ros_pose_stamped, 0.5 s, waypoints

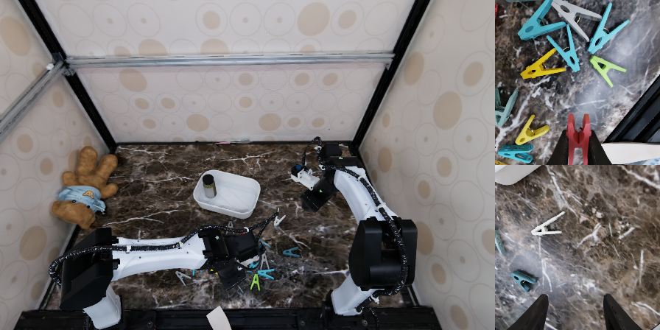R 333 -274 145, 19 17 -97, 67 -74 0, 55. L 124 -19 74, 7 -14 -99, -88 -48 0, 16. Camera -123 -63 883, 64 0 -77, -1 -100 0
right_pose: {position: {x: 0.3329, y: -0.2738, z: 0.1450}, orientation: {x: -0.925, y: -0.356, z: -0.120, w: 0.049}}
right_gripper: {position: 0.0552}
left_pose: {position: {x: 0.1239, y: -0.0191, z: 0.0738}, orientation: {x: 0.858, y: -0.507, z: 0.067, w: 0.041}}
left_gripper: {position: 0.0164}

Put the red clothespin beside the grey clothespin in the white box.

right_pose: {position: {x: 0.3201, y: -0.2624, z: 0.1384}, orientation: {x: -0.939, y: -0.323, z: -0.116, w: 0.041}}
right_gripper: {position: 0.0555}
left_pose: {position: {x: 0.2081, y: -0.0243, z: 0.1035}, orientation: {x: 0.887, y: -0.448, z: 0.101, w: 0.051}}
left_gripper: {position: 0.0000}
